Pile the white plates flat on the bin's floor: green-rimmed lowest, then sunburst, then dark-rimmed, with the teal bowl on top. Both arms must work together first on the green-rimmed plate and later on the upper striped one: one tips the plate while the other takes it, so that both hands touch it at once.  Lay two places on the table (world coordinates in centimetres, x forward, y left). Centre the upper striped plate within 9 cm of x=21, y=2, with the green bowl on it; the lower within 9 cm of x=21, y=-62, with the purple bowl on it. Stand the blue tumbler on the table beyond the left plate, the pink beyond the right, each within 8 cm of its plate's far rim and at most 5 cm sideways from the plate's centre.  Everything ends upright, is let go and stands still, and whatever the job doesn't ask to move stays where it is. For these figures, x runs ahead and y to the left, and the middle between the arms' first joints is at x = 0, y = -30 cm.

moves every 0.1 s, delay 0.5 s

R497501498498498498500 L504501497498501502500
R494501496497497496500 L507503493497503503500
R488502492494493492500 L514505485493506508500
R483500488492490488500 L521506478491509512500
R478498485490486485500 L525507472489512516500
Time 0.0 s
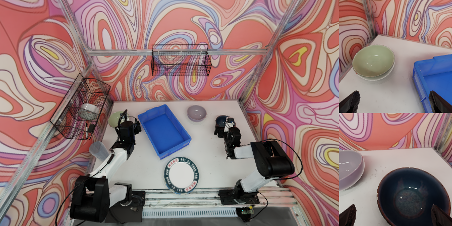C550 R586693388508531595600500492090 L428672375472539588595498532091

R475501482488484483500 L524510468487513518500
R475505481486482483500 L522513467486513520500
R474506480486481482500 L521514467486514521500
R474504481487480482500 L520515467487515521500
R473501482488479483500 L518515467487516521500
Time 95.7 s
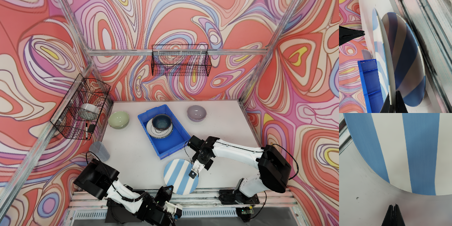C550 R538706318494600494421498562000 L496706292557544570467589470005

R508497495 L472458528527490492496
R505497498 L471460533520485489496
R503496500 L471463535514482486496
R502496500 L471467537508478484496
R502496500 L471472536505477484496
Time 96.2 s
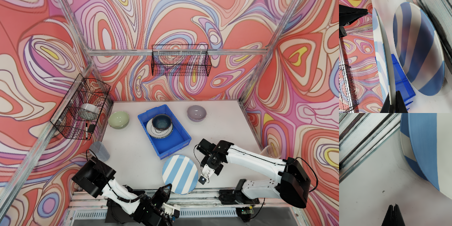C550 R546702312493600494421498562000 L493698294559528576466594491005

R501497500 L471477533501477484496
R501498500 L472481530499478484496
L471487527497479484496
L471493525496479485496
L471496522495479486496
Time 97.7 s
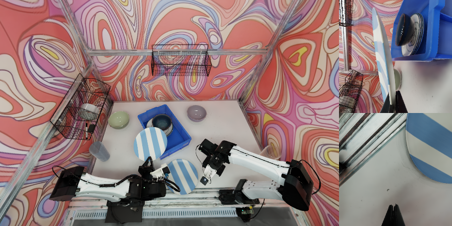C550 R547702311493600494422498562000 L464684326497518598526595483005

L469520497487484506496
L475521494484490513496
L479521492482495518496
L484521491483499519496
L485522491483501520496
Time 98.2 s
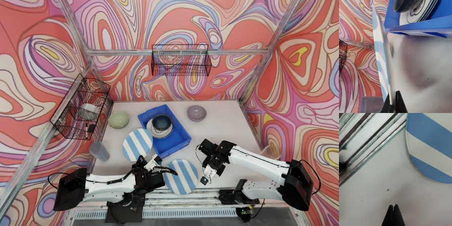C550 R547702311493600494422498562000 L450691329470533590543588482005

L487522493488502518496
L488523495492502515496
L489514497496502512496
L491511498498502509496
L492508499499502507496
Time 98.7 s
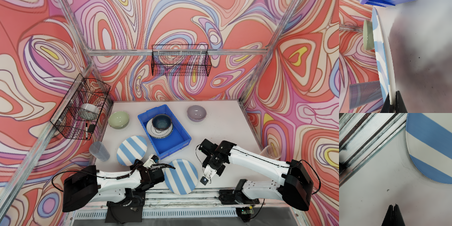C550 R547702311493600494422498562000 L445701327458548577537587466005

L490506498499502509496
L489505497498501509496
L489504496498501508496
L489503496498500508496
L489504495497500507496
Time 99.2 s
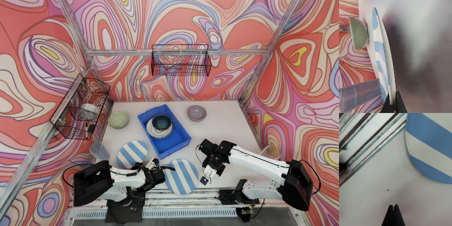C550 R547702311493600494422498562000 L444709325457552574533585460005

L489503495497500507496
L489503495497500507496
L489504495497500507516
L489506494496500506516
L490508494496500505513
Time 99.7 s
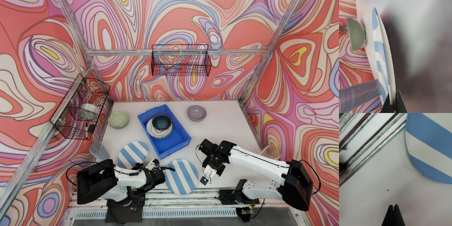C550 R547702311493600494422498562000 L444710325456551574532586459005

L492509494496500504500
L492508495496500504500
L492507495496500505500
L492507495497500504500
L492506495497500505500
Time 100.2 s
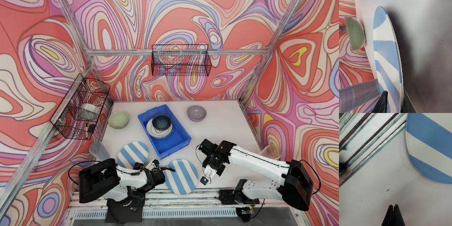C550 R547702311493600494422498562000 L444711325456552573531585459020

L492504495497500505500
L492502495497500505500
L492502495497500504500
L492502495497500504500
L492502495497500505500
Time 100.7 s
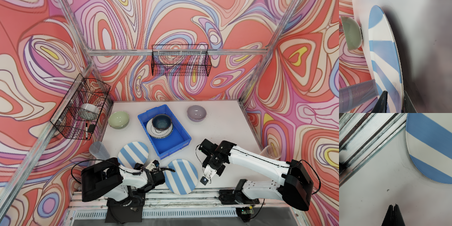C550 R547702311493600494422498562000 L444713325456553573532585458020

L492501496498500504500
L493501496498500504500
L495500498499500503500
L498499499
hold
hold
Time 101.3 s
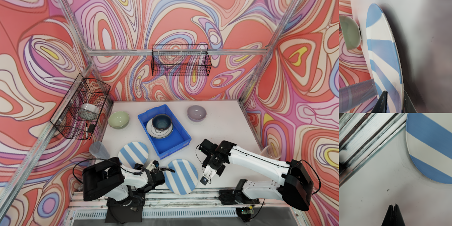C550 R547702311493600494422498562000 L443714324455553572531585457020

hold
hold
hold
R496501503 L503498498
R493502506 L504497496
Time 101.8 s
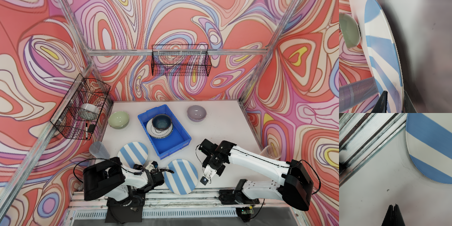C550 R547702311493600494422498562000 L441714323453553571529585456020

R484504513 L508493491
R477507519 L510490488500499499500
R470510524499500500500 L510487484
R467511526 L505486482499497499500
R465512527 L501484484498496500500
R465512527499500501500 L498482486497496501500
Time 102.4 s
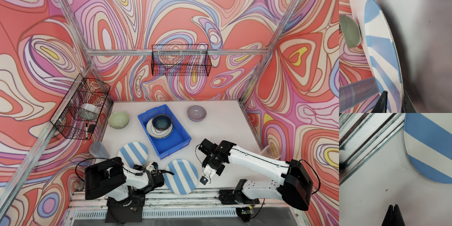C550 R546702312493600494422498562000 L442713322454552572527585455020

R466512525 L502482488495501502500
R468512523 L508483489493507502500
R476510517499500501500 L515488488490513502500
R482509511 L521494487488518503500
R491507504 L525498485487521505500
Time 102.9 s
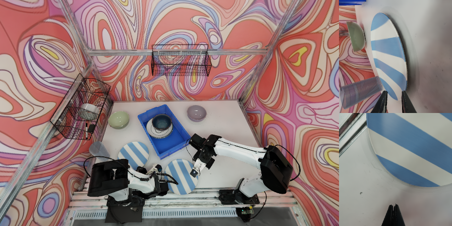C550 R534706323494600493422499562000 L448708318457552574527585456020

R495505501 L528500485488523505500
R497504499 L530500484489524505514
R498504499 L533500483489525503514
R498504498 L536500481490526501508
R498505498 L538499480490527500500
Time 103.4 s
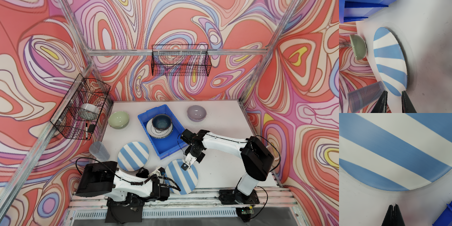C550 R525709330492599493422498562000 L456703314472558577520581445020

R498504498 L539498478492527500500
R499502500 L541497477492527499500
L542495475493528498500
L543494474494528497500
L544492473495528496500
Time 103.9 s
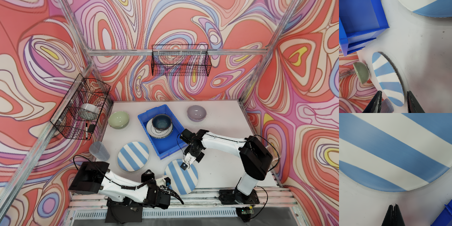C550 R525709330492599493422498562000 L467702308494564576496576435034

L542491474496525495500
L536491478496520495500
L533491479497518494500
L530491480497515494500
L528491481497514494500
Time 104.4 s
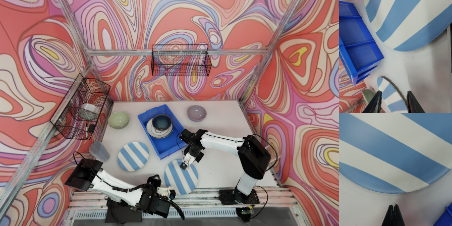C550 R524709330492599492422499562000 L479701300519568571474573437034

L525491484497512494500
L523490485496510494500
L521491487496508494500
L520491487496508494500
L520491486496508494500
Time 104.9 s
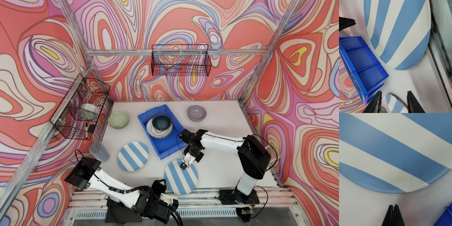C550 R524710330492599492422499562000 L486700295533568566461573444034

L521490485496508493500
L519491486496507493500
L517491489495505493500
L515492491495504494500
L514492491495503494500
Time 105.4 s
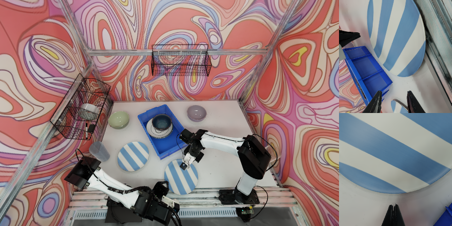C550 R524710330492599492422499562000 L489699293539567563456574448034

L513493492495502494500
L513493492495502494500
L512493493496502494500
L509495495497501496500
L505497497
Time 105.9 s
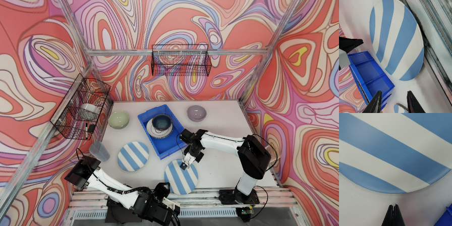C550 R524710330492599492422499562000 L490698292542567562455574451034

L502499499
hold
hold
hold
hold
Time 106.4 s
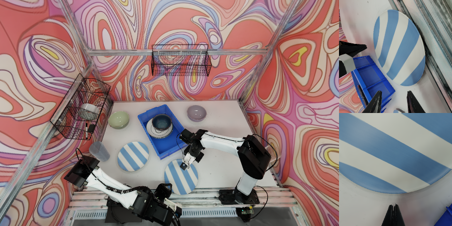C550 R524710330492599492422499562000 L494696289547567558458574448034

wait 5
R500503499
R500506500
R500512500
R500518499
R501521499
R501522499
R500520500
R501518501
R501514501
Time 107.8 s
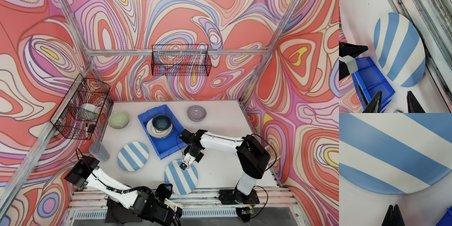C550 R525712330493599492422500562000 L494697289547567558458574448034

R502515500
R502516498
R503517498
R505518497
R506520496
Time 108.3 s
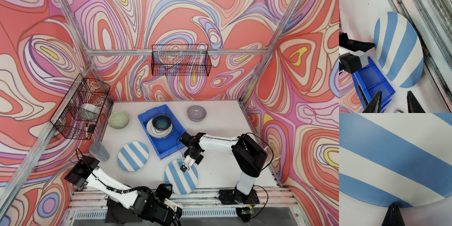C550 R525717330493599491422500563000 L494697289546567558457574448034

R506522495
R506521495
R506519495
R506519495
R506519495
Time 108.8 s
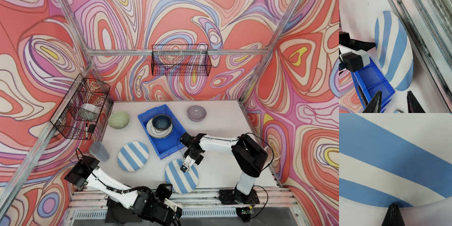C550 R525718330492599493422498563000 L494697289546567558457574448034

R506518495
R506518495
R506518495
R506518495
R507519495 L501502501
R507519495 L503503502
R506518495 L506507504
R506518495 L510510507
R506519495 L511514510
R507519495 L511518510
R507519495 L512518509500503501500
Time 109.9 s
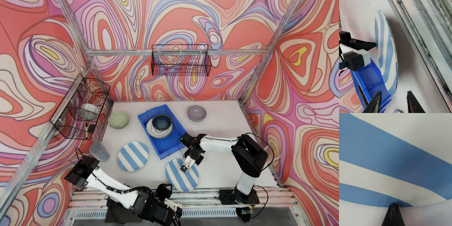C550 R525719330491599493422498563000 L494697289546567558457574448034

R506519495 L513517507499504501500
R506518495 L512513504499504500491
R506519495 L510510502499504499491
R507518495 L507507499499504499485
R506518495 L504505498498504499490
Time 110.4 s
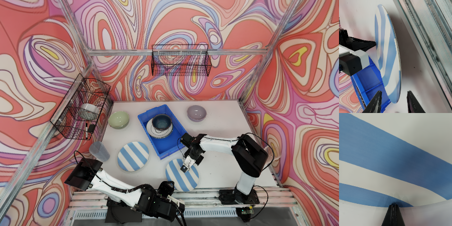C550 R525719330491599493422498563000 L497701294544567561459575448034

R506519495 L502505498498503500489
R506518495 L502504499499502500493
R507518495 L501503499499502500494
R507518495 L501503500
R507518495 L501502500
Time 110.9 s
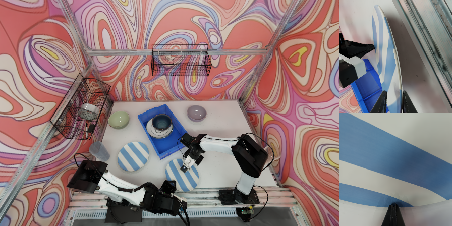C550 R525719330491599493422498563000 L500703296545566560458575449016

R507518495
R507518495 L502500500499500499496
R506518495
R505511497
R504503498499500499500
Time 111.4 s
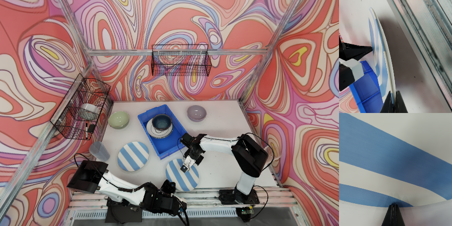C550 R525719330491599493422498563000 L499705296545567558456574449005

R504489504499501499500 L503498501500500498496
R503475510500502500500 L504496501500499497496
R502473511 L503496501
R505468517501505501500 L505491502501499497497
R510465519500506500500 L509485504502499495497
R513460524501508500500 L520478508504498492497
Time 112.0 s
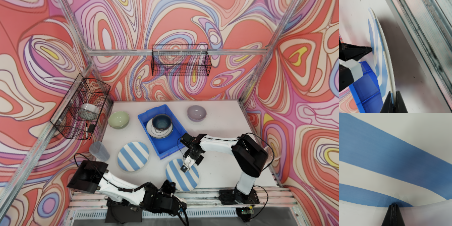C550 R525719330491599493422498563000 L500704296545567559456574449005

R513458526501509501500 L531470512505496490497
R514460524501509500500 L544467516506496488497
R515461522500509500500 L552465517506497487497
R512472513500506499500 L543468513506498487497
R512475512499506499500 L545469513505500487497
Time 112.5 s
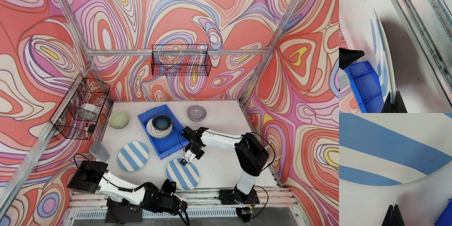C550 R526708338491599493428498569000 L501704297546566560458575449004

R513476513498506498500 L549471514504501487497
R510480511499505499500 L543473512503500488497
R509485510500505499500 L547472512503501487497
R508491504499503499500 L551471512502503487497
R505493503 L545472511502502487497
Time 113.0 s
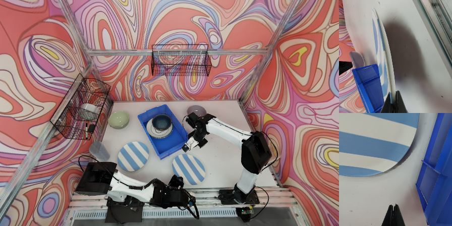C550 R530696348489599496436496577000 L511701302546562563461578452004

R503495504 L549471513502504487497
R503497502 L552471513502505486497
R502498502 L547472510502504487497
R502498503 L550470512503506485497
R501498503 L554469512503508485497
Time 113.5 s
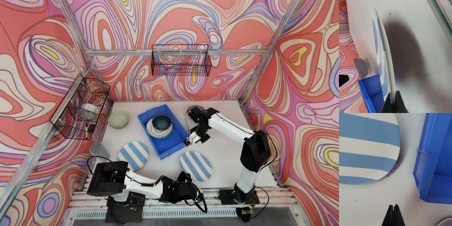C550 R532689352489599496440497580000 L523701308547562563460579453004

R501498503 L548469511503506485497
R500499502 L552467513504507484497
L556465513504509483497
L564465516505511482497
L567463518506512481497
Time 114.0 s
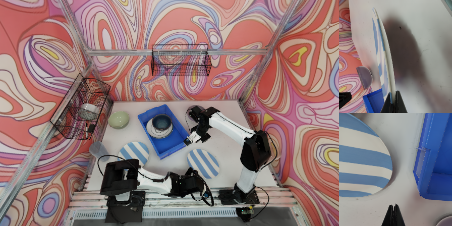C550 R533689352489599496441497580000 L533702312552562559458578455004

L567461517507513481497
L568459516508515480497
L565461515508515480497
L561463513509514479497
L550468509508511480497
